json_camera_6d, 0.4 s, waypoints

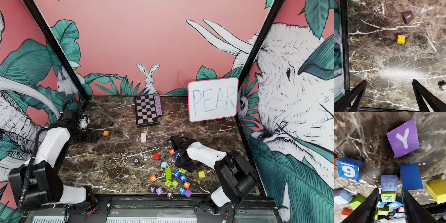R 96 315 865, 0 64 77, 92 30 -25, 48. L -437 158 856, -3 38 93, 99 -8 6, 93. Camera 895, 0 -62 -78
{"right": {"position": [0.096, 0.315, 0.865], "rotation": [0.389, -0.710, 0.588, 0.921, 0.296, -0.251], "gripper": 0.048}, "left": {"position": [-0.437, 0.158, 0.856], "rotation": [-0.099, -0.923, 0.371, 0.995, -0.082, 0.061], "gripper": 0.093}}

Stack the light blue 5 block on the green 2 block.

{"right": {"position": [0.098, 0.304, 0.878], "rotation": [0.388, -0.715, 0.582, 0.922, 0.297, -0.249], "gripper": 0.049}, "left": {"position": [-0.437, 0.159, 0.856], "rotation": [-0.092, -0.920, 0.381, 0.995, -0.075, 0.059], "gripper": 0.093}}
